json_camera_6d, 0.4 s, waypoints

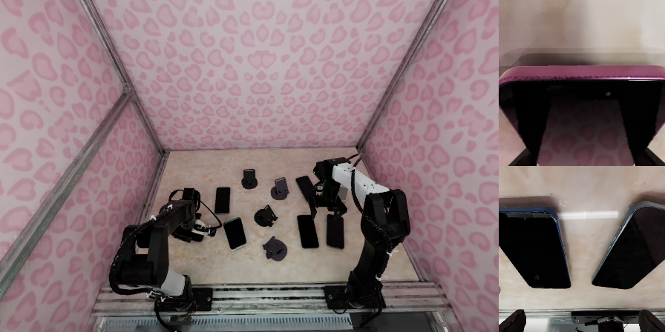R 308 209 854, 1 86 51, 100 0 -2, 90. L -263 280 902, -20 55 81, -24 77 -59, 72. Camera 885, -2 -64 -77
{"right": {"position": [0.308, 0.209, 0.854], "rotation": [0.020, -0.511, 0.859, 1.000, 0.002, -0.023], "gripper": 0.090}, "left": {"position": [-0.263, 0.280, 0.902], "rotation": [0.950, 0.310, 0.022, -0.239, 0.772, -0.589], "gripper": 0.072}}

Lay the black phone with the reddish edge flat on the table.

{"right": {"position": [0.308, 0.209, 0.854], "rotation": [0.021, -0.511, 0.859, 1.000, 0.003, -0.023], "gripper": 0.091}, "left": {"position": [-0.266, 0.287, 0.896], "rotation": [0.948, 0.318, 0.016, -0.239, 0.745, -0.623], "gripper": 0.060}}
